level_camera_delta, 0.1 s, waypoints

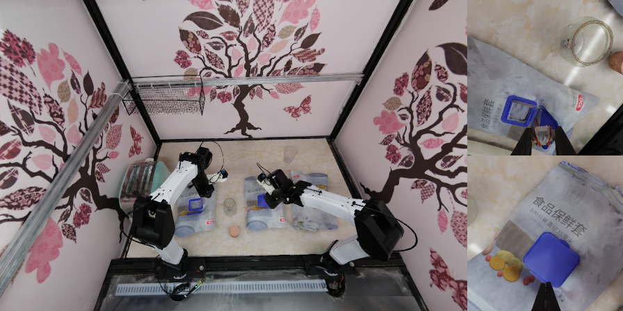R 137 817 415, -31 88 36, 76 0 65, 0. L -141 764 411, 11 99 -1, 49 -6 -87, 23. Camera 914, -2 77 64, 100 3 0

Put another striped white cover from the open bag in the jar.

R501500501501500500500 L590509491501471508493
